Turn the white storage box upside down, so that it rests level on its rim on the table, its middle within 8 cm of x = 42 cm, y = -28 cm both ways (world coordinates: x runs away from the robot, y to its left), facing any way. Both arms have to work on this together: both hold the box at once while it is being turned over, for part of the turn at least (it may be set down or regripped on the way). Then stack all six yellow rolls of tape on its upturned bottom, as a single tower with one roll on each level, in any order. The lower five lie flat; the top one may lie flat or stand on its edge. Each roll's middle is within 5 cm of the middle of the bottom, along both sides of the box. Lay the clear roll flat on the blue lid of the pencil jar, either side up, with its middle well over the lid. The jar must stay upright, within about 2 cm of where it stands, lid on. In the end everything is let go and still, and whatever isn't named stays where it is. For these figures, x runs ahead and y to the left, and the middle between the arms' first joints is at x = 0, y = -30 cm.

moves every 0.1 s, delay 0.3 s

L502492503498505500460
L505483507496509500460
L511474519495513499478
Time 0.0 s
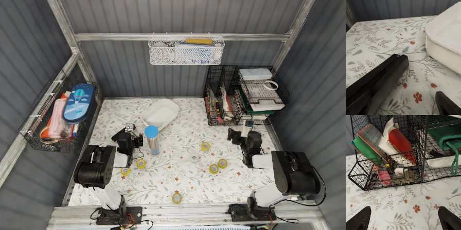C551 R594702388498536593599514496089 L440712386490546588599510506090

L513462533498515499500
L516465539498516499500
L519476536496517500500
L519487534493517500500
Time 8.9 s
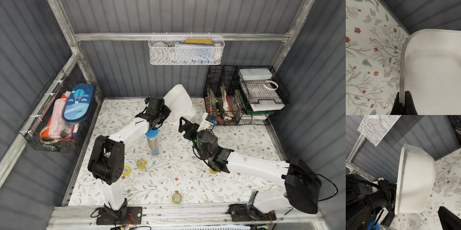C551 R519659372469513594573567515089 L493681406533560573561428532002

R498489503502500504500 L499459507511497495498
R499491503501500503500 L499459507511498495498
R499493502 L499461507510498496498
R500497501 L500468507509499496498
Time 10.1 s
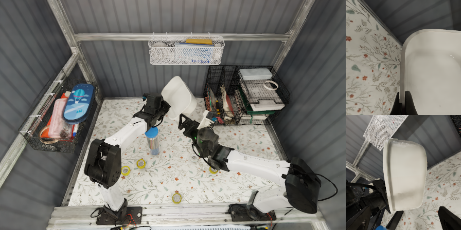C551 R518655373468510594569570516089 L493670407532551580556422527002

L501503500
L501503500
L501503500
L500503500
L500503500
L500503500
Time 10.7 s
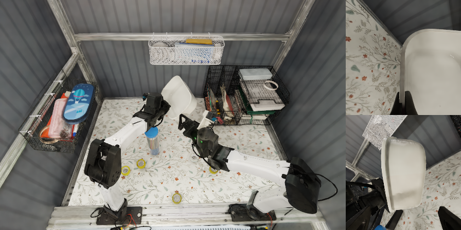C551 R518655373468511594570570515089 L493670407532551580556422527002

L500503500
L500503500
L500503500
R497499511 L500503500
R494499520501500499500 L500502500
R492499525 L500503500
R492501517 L500502500
R493500512 L500502500
R494498511 L500503500
R495498513 L500502500
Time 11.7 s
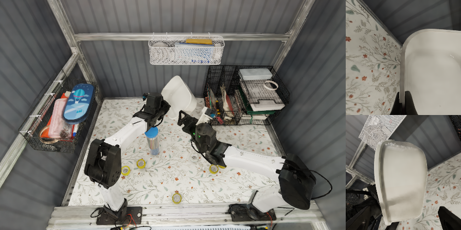C551 R518655379470512595570570514089 L493670407532551580556422527002

R495499513 L500502500
R495499511502499499500 L500502500
R495498510 L500502500
R495497509 L500502500
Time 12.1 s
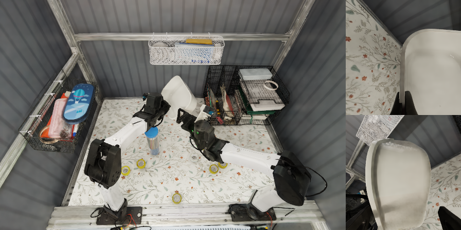C551 R517656383469512594571569514089 L493670407532551580556422527002

R495498509 L500502500
R496498507502499499492
R496498504502499499492
R497497502
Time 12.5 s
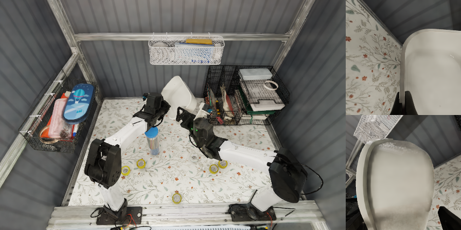C551 R516657386469512594571569514089 L493670408532551580556422527002

R497497502
R497497502
R497497502
R498498501502500500460
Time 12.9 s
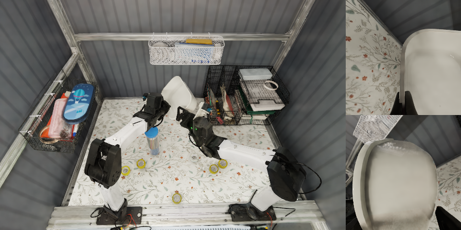C551 R516657387469512594571569515082 L493670408532551580556422527002

R499499501501500500460
R499499500501500501460
R499499500501500500460
R499499500501500500460
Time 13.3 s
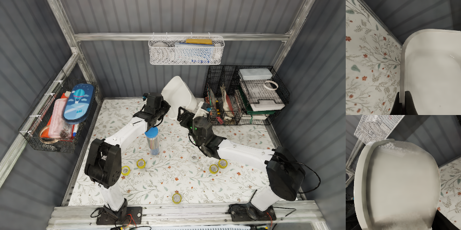C551 R515656387469511594572568515064 L493670408532551580556422527002

hold
hold
hold
hold
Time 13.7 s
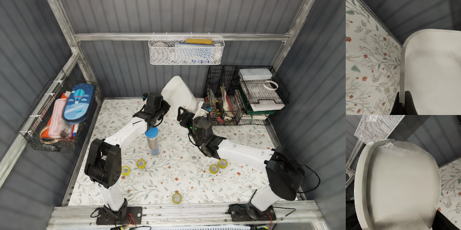C551 R515656387469511594571568516065 L493670408532551580556422527002

R504490495503500493490 L508495497502500493498
R509480491506501486490 L516488494505500486498
R513473488508501480490 L523484492507500480498
R516467484509501475490 L528480488508501476498
R517463482510501474490 L530474486509501474498
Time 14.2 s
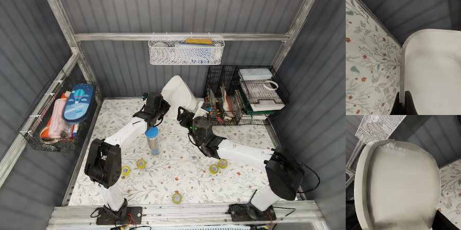C551 R516655387469510595573566517065 L494669408534548581554420525002

R516461481510501474490 L530471486510500474498
R515462481511501474490 L530471486510501474498
R515464481510501474490 L530472486509501474498
R516467481510501474490 L531473486509501474498
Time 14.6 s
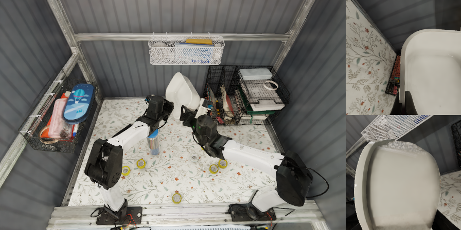C551 R521648384472509596587545521065 L502665407544532584534408518002

R517469482510501474490 L532474487509501474498
R518473483510501474490 L535478488509501474498
R518478484509502473490 L536483489508501473498
R518481484508502473490 L536485489507501473498
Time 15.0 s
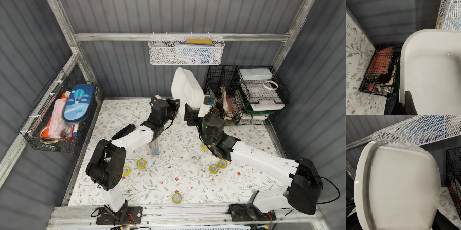C551 R525637380474504597595521524065 L511655404549511586511401507002

R518482484508501474490 L536485489507501474498
R519482485508501474490 L536482489508501474498
R520481485509501475490 L537480490508501475498
R521482485509501475490 L537479490509500475498
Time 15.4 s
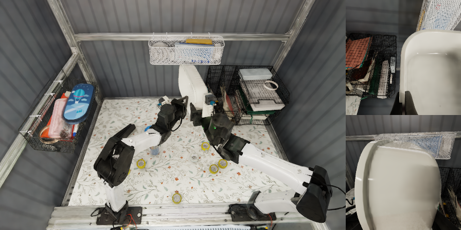C551 R531631377477502597597494524065 L522650403550490586485401497002

R521484485509500476490 L536479490509500476498
R522486486509500476490 L535481490508500477498
R521488486509499477490 L534481491508499478498
R513492489506498484490 L522489493505499485540
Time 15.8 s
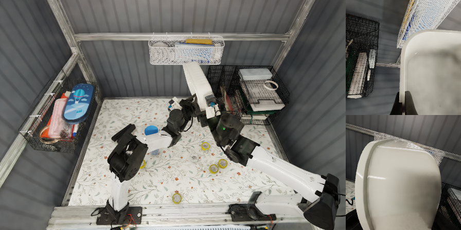C551 R537625374479499598593470520065 L532643402547472583463408490002

R505498492503498491490 L511497495502498492540
R500502495500497496490 L501504497500498497529
R501502496 L498508501499498499505
R501502496 L499510502
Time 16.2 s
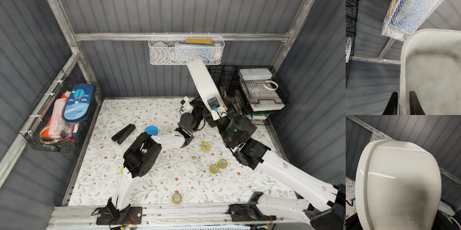C551 R543620371479495598584448516065 L543636398540454579443420482041

R501502495499498502490 L501511503
R501501495500498503490 L502511503498500502500
R501500496500499503490 L502510502498500502500
R501498498 L492516494
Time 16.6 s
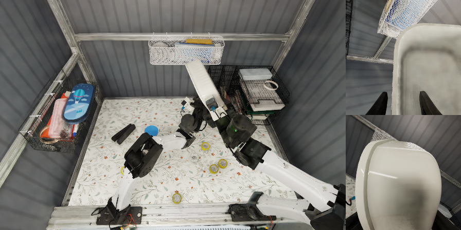C551 R543621371478496597582445516065 L542635398537452580441421480045

R500497499 L482522486
R501497500 L474527479
R502496500 L467512474
R505493500503500499490 L465489467502502504500
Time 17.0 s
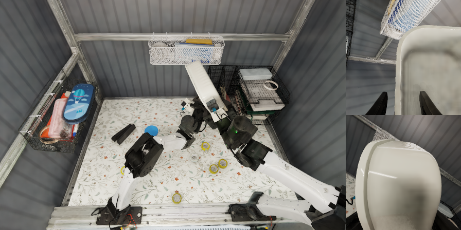C551 R543622370477496597582446518065 L542639398538454581443420482045

R508492500504499496490 L466476463501504510500
R508495500505497492490 L469471459501506515525
R507500501504497488490 L475476458501507519525
R502513504504496486490 L483498460498507523512
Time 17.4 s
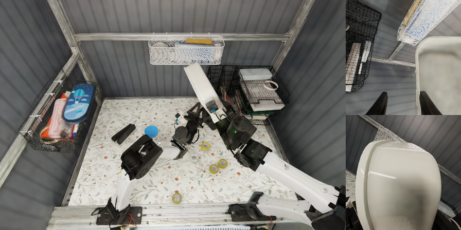C551 R543623370475498597582446520065 L533653389543464583450414489045

R497525507503496485490 L489518462495507528500
R493533509503495485490 L492528462493507530500
R490532509504495485490 L493529460493508530500
R487526510505495486490 L493527458493508529500
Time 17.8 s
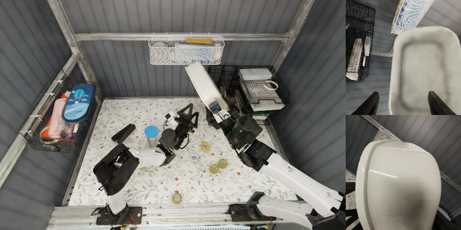C551 R545625371472497596576438520065 L524645376552471580463407490069

R486524511506496487490 L493529457493509529500
R485524511506496487490 L493534457492508530500
R486525511507496487490 L491538457492508531500
R486524510507496488490 L491541457492508532500
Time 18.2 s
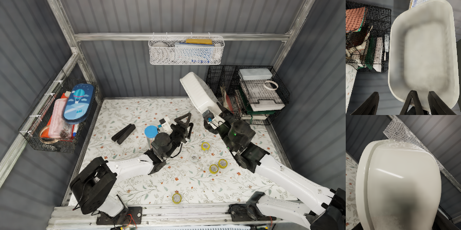C551 R542637373467502594565428524065 L521650364562490578486401498069

R486523510507497488490 L489543458492507532500
R485522510507497488490 L487545458492507532500
R485522510507497488490 L485546458492506532500
R484523509507497488490 L482546459492505532500
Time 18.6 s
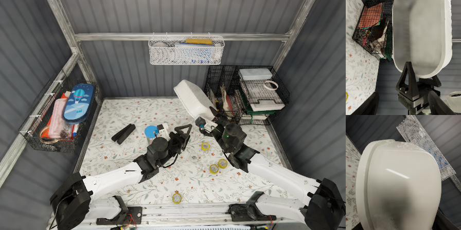C551 R538648376463504593554420526065 L520656352569510572511401504069

R484524509507496488490 L481545461492505532500
R485524509507496488490 L480542462493505532500
R483524508507496488490 L479537463494504531500
R483523507507496488490 L478531464495504529500
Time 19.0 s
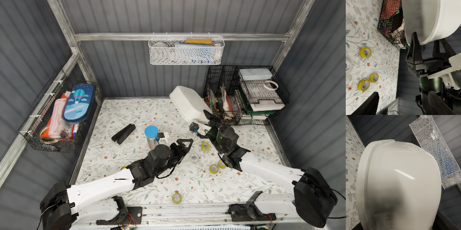C551 R534656379460506592545414525065 L518665340570531565534406508069

R483523507507496488490 L477528465496504528500
R482524506507496487490 L476529466496503528500
R481525505507496487490 L476530466496503529500
R481526505507496487490 L476533468495503529500
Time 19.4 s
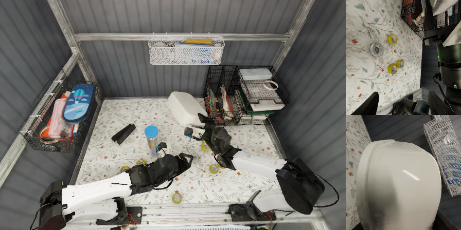C551 R530665381458509590533409525065 L516676327563554556559420511069

R481527504506495487490 L474535469495502530500
R482526505506495488490 L473534470496502529500
R482525505507495488490 L474533470496502529500
R481524504507496488490 L475532472497502528500
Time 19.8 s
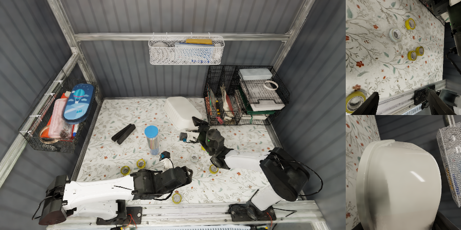C551 R524677383455513588518405524065 L514686314549573547580441509069

R481521504507496489490 L475530476497502527500
R484511504507497492490 L477521484499501520500
R486505505508497493490 L479516489499501519500
R487501505508497494490 L481513490499501518500
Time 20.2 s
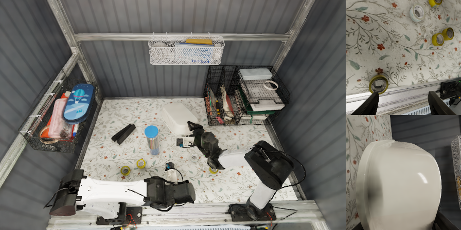C551 R521687384453518586506403524065 L511696304534585540592461506069

R487502505507497494490 L484514490498502518500
R488502503506498495490 L483510492499502515500
R490503502505498496490 L483509495498502513500
R491503502505498496490 L485507496499502512500
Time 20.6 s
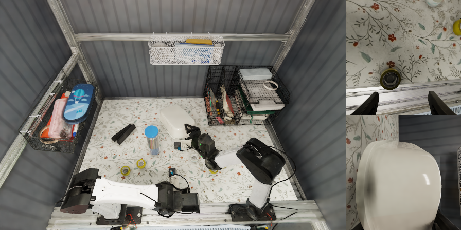C551 R518692384451519585497402521065 L509703299519591537598478504069

R491503503504498496490 L486507497499502513500
R491504503504499496490 L486508497499502513500
R491504502504498496490 L486507497499502513500
R491505502504498496490 L486506497499503513500
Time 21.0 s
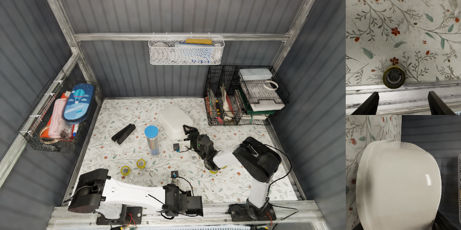C551 R517694384451520585493402519065 L509706298512593535599486504069

R492504502504499496490 L486505497499503512500
R493502502504499497490 L485502498499503510500
R493499502504499498490 L484500499500502508500
R494497503503500499490 L484498500500502507500
